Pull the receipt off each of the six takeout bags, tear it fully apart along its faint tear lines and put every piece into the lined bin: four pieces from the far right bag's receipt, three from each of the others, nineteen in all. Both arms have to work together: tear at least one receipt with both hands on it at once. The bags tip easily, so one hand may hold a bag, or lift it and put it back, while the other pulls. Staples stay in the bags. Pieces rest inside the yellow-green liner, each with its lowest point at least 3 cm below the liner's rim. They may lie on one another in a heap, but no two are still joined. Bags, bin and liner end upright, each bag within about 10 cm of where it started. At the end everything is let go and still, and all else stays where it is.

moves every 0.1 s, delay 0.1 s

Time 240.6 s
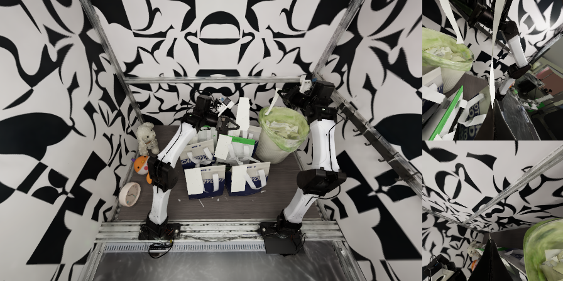C550 R590604413459529587569572508000 L537619370595512472485440421000

R549585502470518484500 L499497499
R542589507473513486500 L500497499
R536587510477509488500 L500497499
R533586510479507489500 L500497499
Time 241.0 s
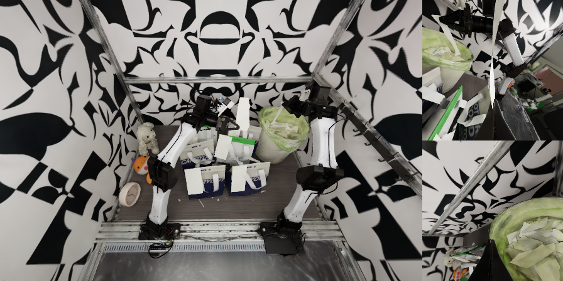C550 R601626414478555580577560480000 L537619369595512472484440421000

R528569508484505491500 L500497499
R523552505488503493500 L500497499
R517531503494502495500 L500497499
R512518501496501496500 L500497499
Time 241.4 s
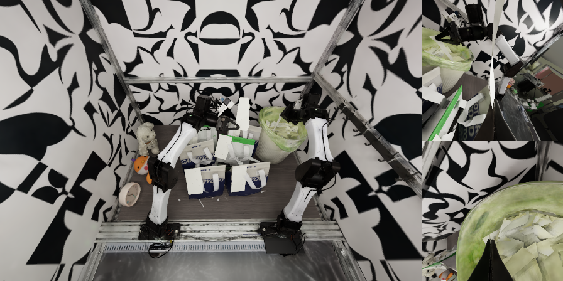C550 R607642416485567573580551469000 L536619369595512472484440421000

R509513500498501498500 L500497499
R508510500 L500497499
R507510500 L500498499
R507508500
